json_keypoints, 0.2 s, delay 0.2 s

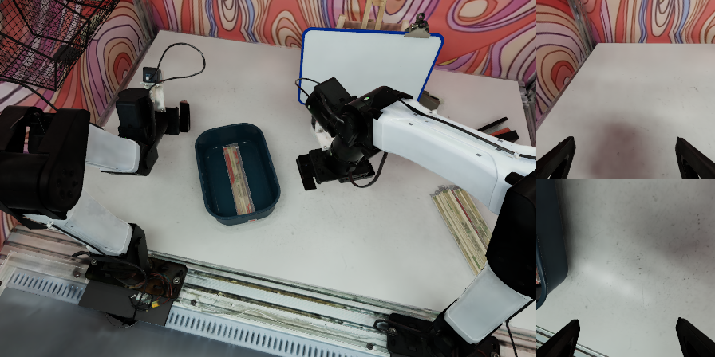R 247 -41 103, 9 13 -99, 46 -88 -8, 90. L 379 369 92, 90 20 -39, 19 -98 -8, 91. Camera -126 -4 716, 49 12 -86, 22 -98 0
{"right": {"points": [236.0, -56.9, 221.6, 221.1, 7.8, 107.4, 272.3, -89.7, 98.9]}, "left": {"points": [271.6, 344.9, 138.6, 389.7, 314.8, 87.2, 369.1, 423.8, 96.5]}}

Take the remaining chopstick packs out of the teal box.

{"right": {"points": [235.1, -2.9, 234.2, 227.6, 66.2, 121.6, 276.8, -33.3, 112.4]}, "left": {"points": [271.6, 344.9, 138.5, 389.7, 314.7, 87.3, 369.1, 423.8, 96.5]}}
